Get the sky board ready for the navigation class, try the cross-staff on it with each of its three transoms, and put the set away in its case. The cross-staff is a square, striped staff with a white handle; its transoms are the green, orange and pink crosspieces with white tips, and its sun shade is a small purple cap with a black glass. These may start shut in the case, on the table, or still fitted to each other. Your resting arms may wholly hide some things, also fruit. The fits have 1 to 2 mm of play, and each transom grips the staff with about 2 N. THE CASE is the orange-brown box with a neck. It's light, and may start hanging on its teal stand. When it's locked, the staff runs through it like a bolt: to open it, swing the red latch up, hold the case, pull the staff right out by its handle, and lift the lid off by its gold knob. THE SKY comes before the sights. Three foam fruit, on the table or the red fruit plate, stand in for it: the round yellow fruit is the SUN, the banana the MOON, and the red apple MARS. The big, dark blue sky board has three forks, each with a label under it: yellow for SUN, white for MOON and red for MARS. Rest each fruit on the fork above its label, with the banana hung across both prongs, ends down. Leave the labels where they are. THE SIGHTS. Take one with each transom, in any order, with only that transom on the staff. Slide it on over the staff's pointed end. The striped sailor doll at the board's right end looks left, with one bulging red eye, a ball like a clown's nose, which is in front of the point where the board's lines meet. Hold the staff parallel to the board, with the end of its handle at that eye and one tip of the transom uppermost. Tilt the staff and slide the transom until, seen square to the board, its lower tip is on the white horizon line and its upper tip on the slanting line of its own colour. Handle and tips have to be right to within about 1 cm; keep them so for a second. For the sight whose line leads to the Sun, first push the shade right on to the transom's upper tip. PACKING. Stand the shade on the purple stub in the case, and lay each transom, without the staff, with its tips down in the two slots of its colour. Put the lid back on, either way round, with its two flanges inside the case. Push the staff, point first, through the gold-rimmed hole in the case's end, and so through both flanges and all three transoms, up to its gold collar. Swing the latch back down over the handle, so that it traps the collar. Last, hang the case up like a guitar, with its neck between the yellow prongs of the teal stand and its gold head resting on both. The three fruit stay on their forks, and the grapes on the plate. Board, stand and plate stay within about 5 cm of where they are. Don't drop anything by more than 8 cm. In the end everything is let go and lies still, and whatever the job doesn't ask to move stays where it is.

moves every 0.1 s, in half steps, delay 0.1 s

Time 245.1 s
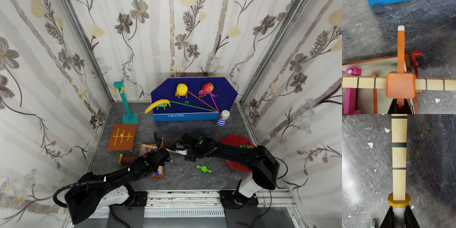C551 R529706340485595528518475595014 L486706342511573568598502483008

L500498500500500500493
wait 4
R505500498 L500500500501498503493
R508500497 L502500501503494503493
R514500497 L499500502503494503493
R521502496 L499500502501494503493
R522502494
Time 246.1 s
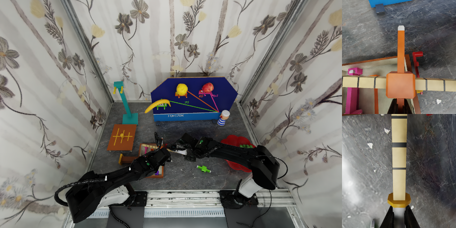C551 R529706340484595528518475595014 L486706342509573568599504484008

R527500492
R532500490
R533500488
R536498487 L495502502
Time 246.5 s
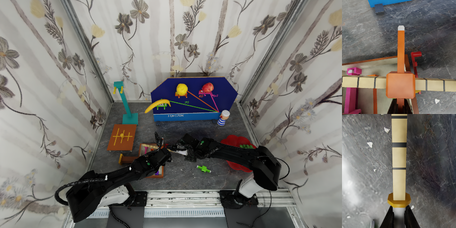C551 R530706340483594529519474595014 L487705342510573568599503483008

R538500486 L491504501
R538500486 L491504501
R538500486 L491504501
R538500486495498496490 L494504500
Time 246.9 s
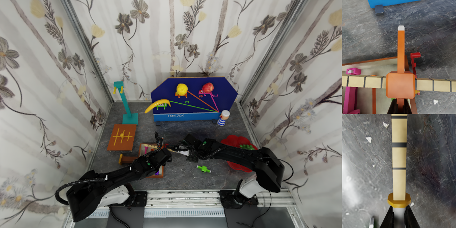C551 R532706340483594530519473595014 L487705342509572569599502484008

R538500486495498496490 L494504498
R539500484495498496490 L494506498
R539500484495500496490 L494506498
R539500484495500496490 L497506497
